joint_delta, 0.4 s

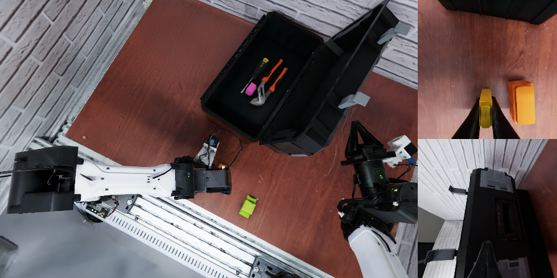R joints -6 90 38 52 -41 90, 434 -245 228, 83 56 -2, -2 0 -100, 0. L joints -61 97 52 -33 -20 -58, 204 55 26, 38 0 -92, 0 -100 0, 15. Camera 143 3 754, 20 10 -97, 44 -90 -1

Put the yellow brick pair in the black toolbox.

L502483537434505504485
